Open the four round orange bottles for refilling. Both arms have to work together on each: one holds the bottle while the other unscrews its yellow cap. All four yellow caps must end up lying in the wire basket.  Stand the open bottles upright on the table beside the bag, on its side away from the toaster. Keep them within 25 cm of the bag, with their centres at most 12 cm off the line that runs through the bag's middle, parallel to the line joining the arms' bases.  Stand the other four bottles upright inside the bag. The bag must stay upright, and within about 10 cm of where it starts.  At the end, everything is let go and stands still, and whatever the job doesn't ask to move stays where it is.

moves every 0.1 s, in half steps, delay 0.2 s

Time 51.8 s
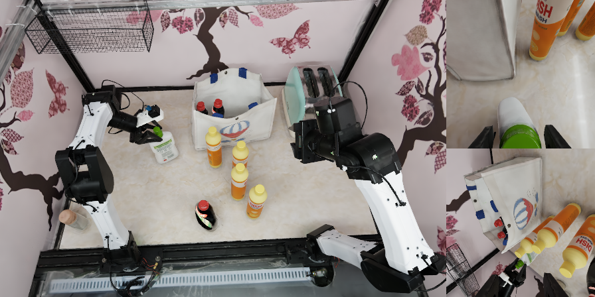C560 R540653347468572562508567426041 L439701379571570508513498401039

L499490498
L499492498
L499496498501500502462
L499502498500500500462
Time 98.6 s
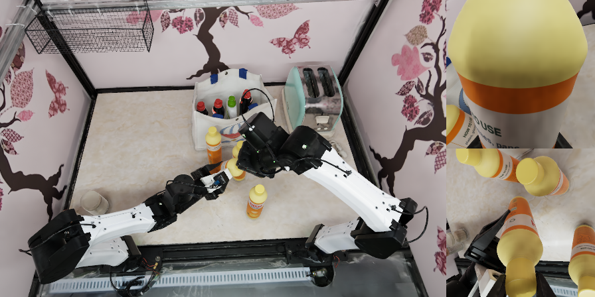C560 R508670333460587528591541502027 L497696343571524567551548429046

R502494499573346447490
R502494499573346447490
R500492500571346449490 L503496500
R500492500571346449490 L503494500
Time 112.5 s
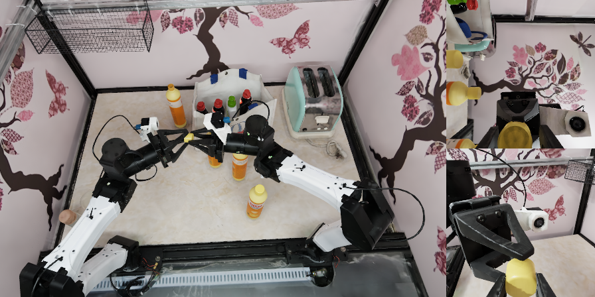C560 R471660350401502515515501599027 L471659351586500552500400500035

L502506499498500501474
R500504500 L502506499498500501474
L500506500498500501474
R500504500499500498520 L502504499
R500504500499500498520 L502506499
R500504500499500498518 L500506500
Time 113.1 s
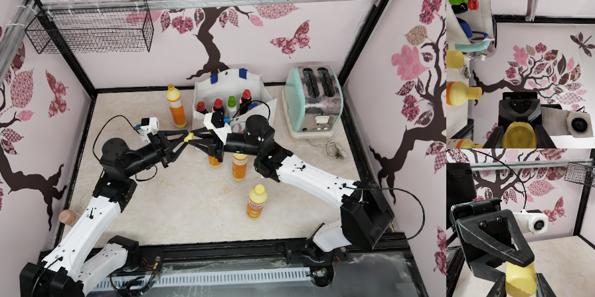C560 R471659350401501515515500599028 L471659351586500552500400500027

L497504500
L497504500
L497504500
R518490491 L481504504
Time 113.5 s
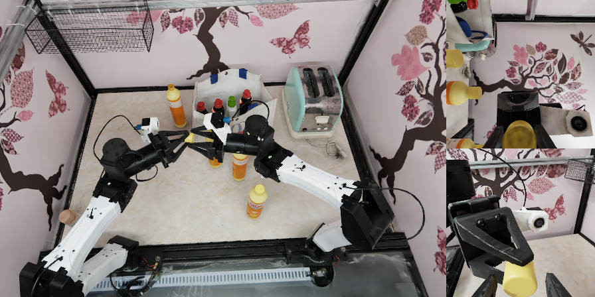C560 R471660350401502515515501599045 L472659351586500551500400500027

R535484483500500503500 L463502508498498501490
R558486481487506500500 L443488528512490509490
R577490479475512496500 L436474541525484516490
R583498487454522492500 L431446567545472533490
R583512497437530490500 L427422593561462547490
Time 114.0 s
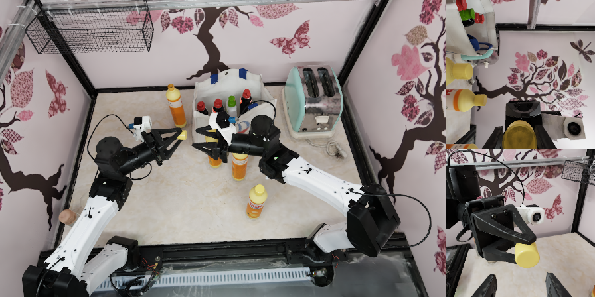C560 R478657349402503519519504598045 L463660356581502558503400498027

R585522503419542489500 L423408611568454564490
R589528505406550488500 L418410620569446571490
R596520505398560494500 L414416625563440580490
R601508504397566500500 L410422626557438585490
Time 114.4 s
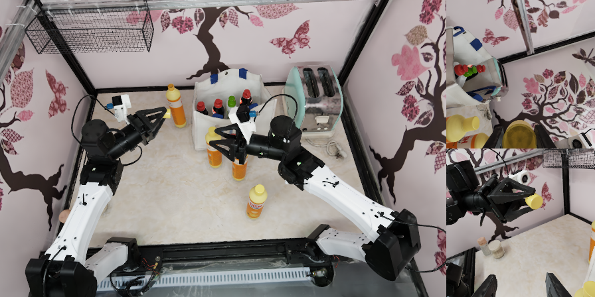C560 R491657348406514532535532588045 L453648371568500574531409472027

R604508502398572507500 L406422628549436591490
R606514500397576510500 L402422626544434595490
R607520499400582513500 L403426624535434596490
R609518498402584516500 L403430621528434597490
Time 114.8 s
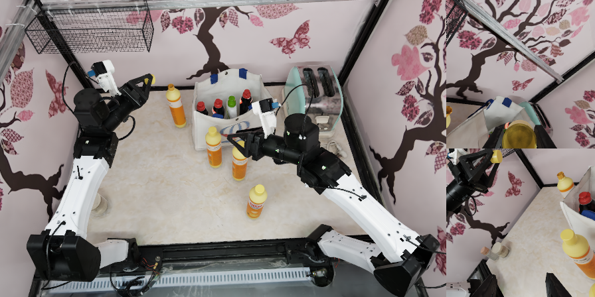C560 R505654348419531549556566550045 L441635392543500590572440466027

R608516494407588523500 L410442610518440587490
R610514492411592525500 L419450599509446578490
R606516490416592528500 L439468581502460559490
R604516492419594529500 L455478569500470543490
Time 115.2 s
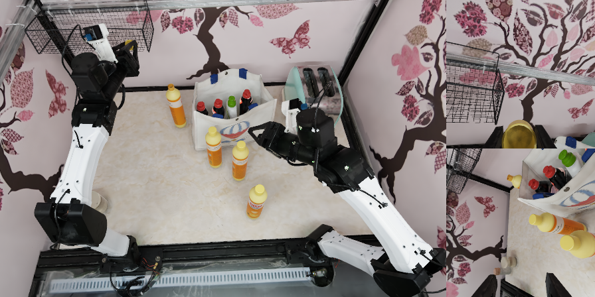C560 R519652348437549561557582493045 L429624411515499599597481485027

R594522492428588527500 L469492556496482525490
R584520489436582525500 L481498547496490515490
R572520486448570521500 L487500530498494507490
R562516486459560519500 L489500516
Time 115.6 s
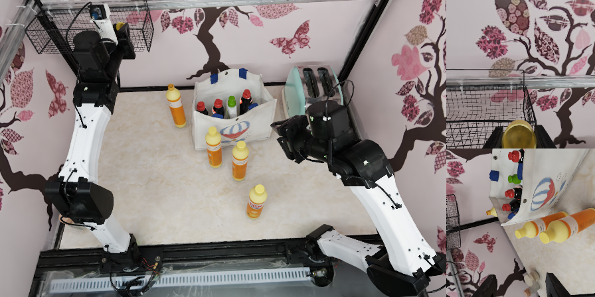C560 R532651349456563564532577445045 L425621421504500600600499496027

R543514487471540512500 L489498506
R527512490482526506500 L492492503
R515510494491514502500 L492492503
R509506496494508499500 L494494505
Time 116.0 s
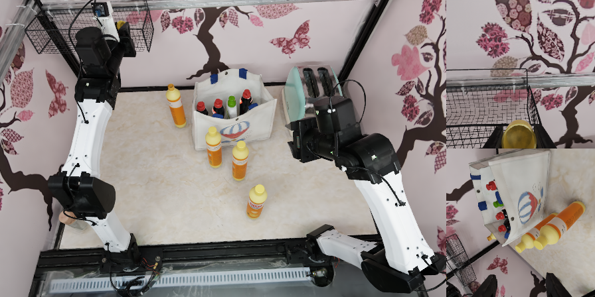C560 R539652348465571562511568428045 L424622422503502600600500497027

R509504498499506498500 L494498505
R509502498 L498502504
R507500500
R504500499
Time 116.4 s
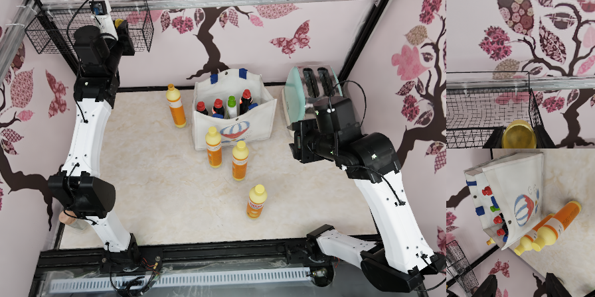C560 R540653347467572561509567426045 L423621423502501600600500498027

hold
hold
hold
hold
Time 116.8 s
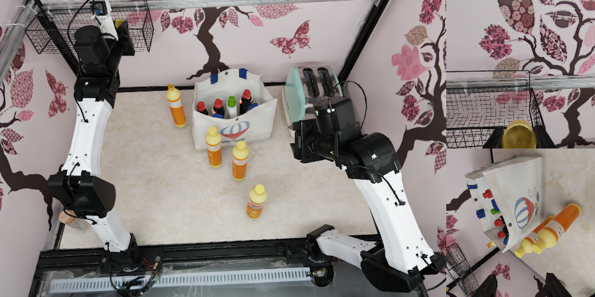C560 R540653348468572562508567426045 L423621423502501600600500498027

hold
hold
L500498513
L498498524
L498502534
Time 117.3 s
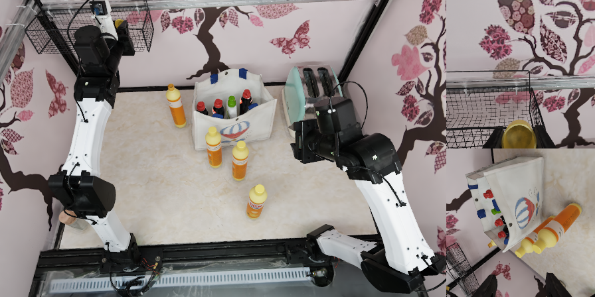C560 R540653347468572562508567427045 L423621423502501600600500498027

L499512538
L496516538
L497514535
L495512534
